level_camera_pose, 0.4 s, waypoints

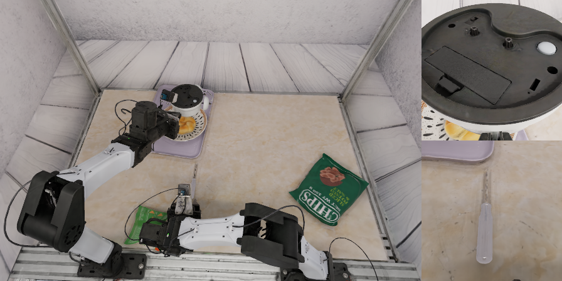R -75 804 289, 9 57 82, 100 -4 -8, 38. L -118 665 544, 42 43 80, 88 -1 -47, 6. Camera 867, 0 83 55, 100 0 0
R481701322509557582600496492038 L471666386542543580588499453006

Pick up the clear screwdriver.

R481703325509557582600495492038 L471666386542543580588499453000
